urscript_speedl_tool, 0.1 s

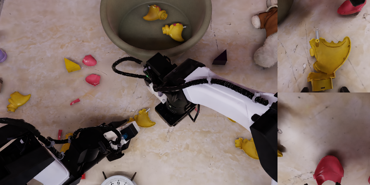R 70 807 268, 0 100 -1, 77 0 64, 31. L -69 830 239, 60 50 63, 51 36 -78, 37. Camera 850, -4 92 39, 100 4 0

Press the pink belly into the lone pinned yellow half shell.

speedl(in_tool([0.003, -0.002, 0.044, 0.00, 0.00, 0.00]), a=5) # right
rq_move(172) # right
speedl(in_tool([0.000, 0.000, 0.000, 0.00, 0.00, 0.00]), a=5) # left
rq_move(161) # left
